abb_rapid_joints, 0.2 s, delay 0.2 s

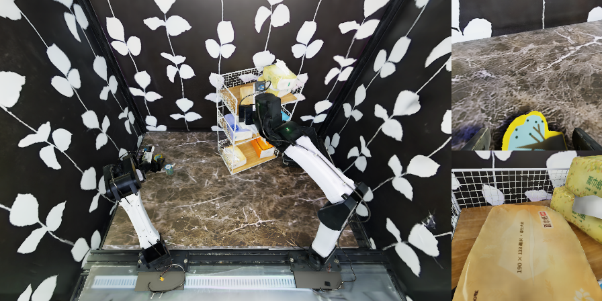R joints 40 105 119 -31 32 6, 460 -53 431, 96 9 -25, 10 -99 4, 95. L joints 27 134 69 32 43 23, 518 449 16, 87 -31 -39, -33 -94 1, 74. Camera -128 66 870, 64 -1 -77, 0 -100 1
T_ROB_R: MoveAbsJ [40.0,104.9,118.8,-30.7,31.6,6.1], vmax, fine, tool0;
T_ROB_R: g_MoveTo 95.0;
T_ROB_L: MoveAbsJ [27.3,133.5,68.8,32.5,42.8,23.0], vmax, fine, tool0;
T_ROB_L: g_MoveTo 74.3;

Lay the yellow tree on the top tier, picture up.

T_ROB_R: MoveAbsJ [40.3,103.0,117.3,-29.3,32.4,6.6], vmax, fine, tool0;
T_ROB_L: g_MoveTo 75.3;
